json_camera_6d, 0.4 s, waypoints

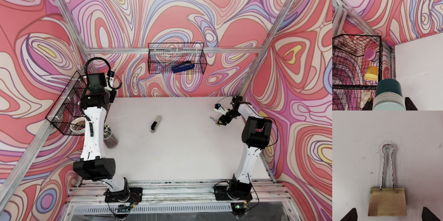R 419 71 1036, -25 39 89, 68 -58 45, 77. L -327 -102 744, -30 -25 92, 88 30 37, 34. Camera 892, 0 -64 -77
{"right": {"position": [0.419, 0.071, 1.036], "rotation": [-0.686, -0.718, 0.117, 0.681, -0.578, 0.449], "gripper": 0.077}, "left": {"position": [-0.327, -0.102, 0.744], "rotation": [0.366, -0.921, -0.131, 0.880, 0.296, 0.372], "gripper": 0.034}}

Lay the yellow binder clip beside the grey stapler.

{"right": {"position": [0.419, 0.089, 1.054], "rotation": [-0.675, -0.721, 0.153, 0.691, -0.547, 0.472], "gripper": 0.078}, "left": {"position": [-0.327, -0.102, 0.744], "rotation": [0.366, -0.921, -0.131, 0.880, 0.296, 0.372], "gripper": 0.022}}
